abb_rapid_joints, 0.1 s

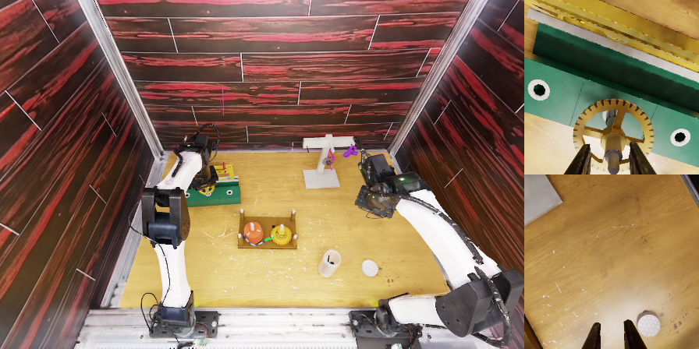R joints 15 79 76 -69 17 41, 292 -277 214, 37 -21 -90, -49 -87 0, 20. L joints -4 121 104 -63 -6 -28, 452 290 106, 20 10 -98, 41 -91 0, 28. Camera -124 62 885, 63 0 -77, 0 -100 -1
T_ROB_R: MoveAbsJ [15.3,78.8,76.4,-69.5,17.2,40.9], vmax, fine, tool0;
T_ROB_R: g_MoveTo 19.7;
T_ROB_L: MoveAbsJ [-4.4,120.7,104.5,-62.9,-5.9,-28.2], vmax, fine, tool0;
T_ROB_L: g_MoveTo 27.7;

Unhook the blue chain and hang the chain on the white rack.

T_ROB_R: g_MoveTo 20.1;
T_ROB_L: MoveAbsJ [-4.5,120.1,107.5,-65.3,-5.9,-28.3], vmax, fine, tool0;
T_ROB_L: g_MoveTo 28.5;
